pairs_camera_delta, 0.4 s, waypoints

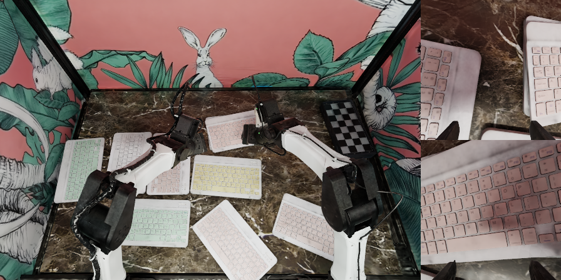R 151 -8 919, -24 8 97, 97 11 23, 66. L -62 18 909, 16 -4 99, 95 -27 -17, 66. Camera 865, -2 -48 -88

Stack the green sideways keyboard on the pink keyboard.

R: position x=-91 y=+94 z=-51 rotation rx=+3.5 ry=+5.2 rz=+4.8 grip=-1 | L: position x=-106 y=+85 z=-45 rotation rx=+0.2 ry=+0.0 rz=+2.5 grip=-1
